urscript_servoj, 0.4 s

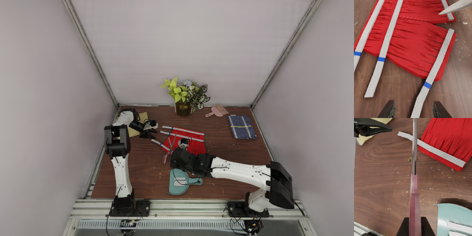R joints 67 94 71 -27 15 68, 207 82 165, 48 47 -74, 3 -86 -52, 9. L joints 4 132 106 -78 49 106, 410 214 86, -10 -76 -64, -99 10 4, 39. Camera -98 64 895, 63 0 -78, 0 -100 0
servoj([1.1708, 1.6359, 1.2310, -0.4759, 0.2674, 1.1941]) # right
rq_move(231) # right
servoj([0.0783, 2.3125, 1.8457, -1.3653, 0.8483, 1.8553]) # left
rq_move(151) # left

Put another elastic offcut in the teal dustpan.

servoj([1.1659, 1.6571, 1.2609, -0.5269, 0.3180, 1.2073]) # right
rq_move(255) # right
servoj([0.0877, 2.3765, 1.8535, -1.3507, 0.7948, 1.9590]) # left
rq_move(138) # left
